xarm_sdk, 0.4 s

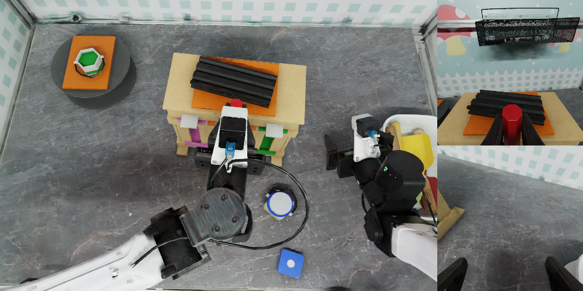R 383 -279 79, 90 13 -42, 21 -96 16, 88. L 331 -16 289, 100 -9 0, -9 -100 0, 18. Camera 122 1 729, 33 2 -94, 3 -100 -1
right.set_servo_cartesian([383.2, -279.3, 79.1, 159.5, -63.5, 30.9])
right.set_gripper_position(850)
left.set_servo_cartesian([330.9, -15.7, 289.3, -147.9, -89.7, -37.5])
left.set_gripper_position(168)

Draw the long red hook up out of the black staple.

right.set_servo_cartesian([383.2, -279.3, 79.2, 159.5, -63.5, 30.9])
left.set_servo_cartesian([330.3, -14.8, 302.7, -145.6, -89.5, -39.8])
left.set_gripper_position(0)
